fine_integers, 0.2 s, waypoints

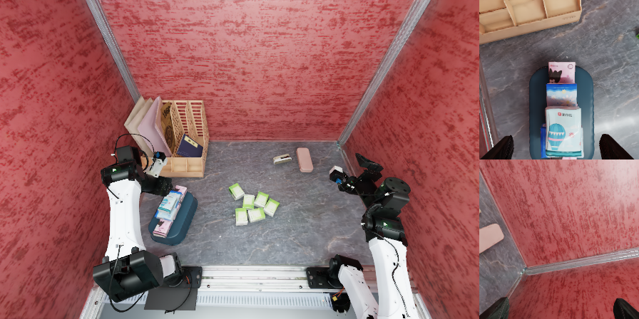R 300 -332 340, 99 6 -11, 13 -29 95, 82. L 270 360 241, 43 -9 -90, -23 -97 -1, 68. Camera -120 59 879, 63 0 -77, 1 -100 0
30035,-33179,34021,14993,11784,14001,8220,26964,35968,24068,30003,-3542,6980,6826

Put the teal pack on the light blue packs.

30036,-33166,34011,15011,11782,14012,8219,26830,35650,24289,30134,-3370,6204,6860
